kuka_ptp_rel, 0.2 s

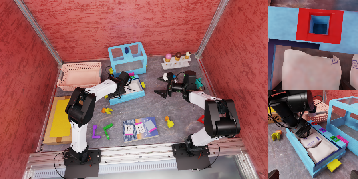R joints 0 90 41 19 -66 -27, 347 -153 167, 36 91 -22, 93 -37 1, 88. L joints -33 119 84 -43 -24 -49, 395 125 35, 39 23 -89, 34 -94 -10, 66. Camera -119 4 887, 53 -1 -85, -6 -100 -2

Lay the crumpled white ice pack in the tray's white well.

R: GRIP(89.2)
L: PTP_REL {A1 -0.35, A2 -0.98, A3 3.11, A4 -4.17, A5 -0.07, A6 -0.34}
L: GRIP(66.8)
